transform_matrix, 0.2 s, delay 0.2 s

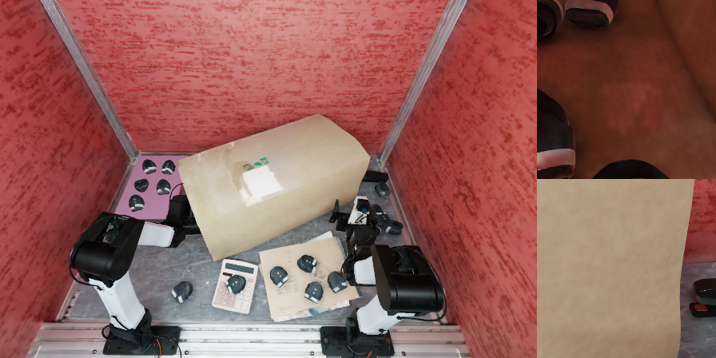R 375 -333 142, 99 -13 -5, -13 -99 -2, 91. L 342 83 66, 27 -89 -37, -95 -31 6, 55. Camera -122 -45 878, 64 -1 -77, 0 -100 1
right matrix: 0.043 -0.129 0.991 0.375 -0.028 -0.991 -0.127 -0.333 0.999 -0.022 -0.046 0.142; gripper: 0.091
left matrix: 0.166 -0.950 0.265 0.342 -0.335 -0.307 -0.890 0.083 0.927 0.059 -0.370 0.066; gripper: 0.055

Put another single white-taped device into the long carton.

left matrix: 0.108 -0.979 0.175 0.354 -0.373 -0.203 -0.905 0.023 0.921 0.033 -0.387 0.052; gripper: 0.015
